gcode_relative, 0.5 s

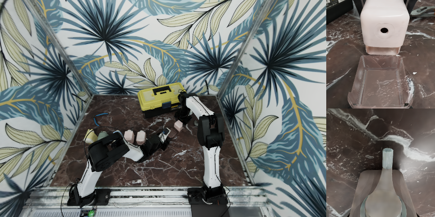R 414 -199 61, -8 11 -99, -71 -70 -2, 53. L 332 -110 23, 66 -64 -40, -70 -72 -1, 47. Camera -42 -63 801, 62 -2 -78, -1 -100 1

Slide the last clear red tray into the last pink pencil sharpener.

T1 G91 G1 X0.0 Y0.0 Z0.0 A0.0 B0.0 C0.0 S12.5
T2 G91 G1 X0.0 Y-0.3 Z-0.1 A0.1 B0.1 C0.0 S3.6
